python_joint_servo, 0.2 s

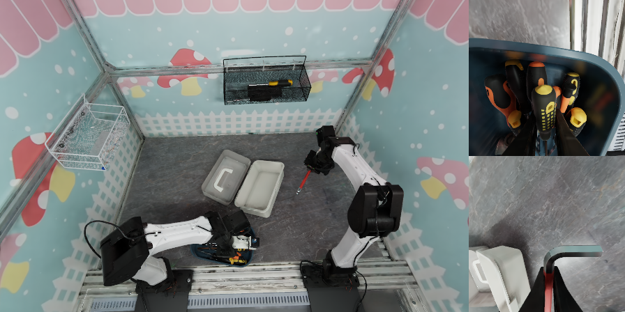R joints 0 101 87 -60 -3 34, 393 -299 143, 27 4 -96, -55 -82 -19, 11. L joints -65 85 47 -43 6 32, 100 55 44, -3 -20 -98, -99 11 1, 27. Camera -109 42 890, 62 -1 -79, -3 -100 -1
right.servo_j([0.003, 1.768, 1.515, -1.040, -0.051, 0.602])
right.gripper.move(0.011)
left.servo_j([-1.129, 1.476, 0.824, -0.744, 0.106, 0.562])
left.gripper.move(0.027)

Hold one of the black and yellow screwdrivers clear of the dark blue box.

right.servo_j([0.070, 1.789, 1.592, -1.108, -0.022, 0.652])
right.gripper.move(0.000)
left.servo_j([-1.130, 1.448, 0.882, -0.833, 0.097, 0.555])
left.gripper.move(0.000)
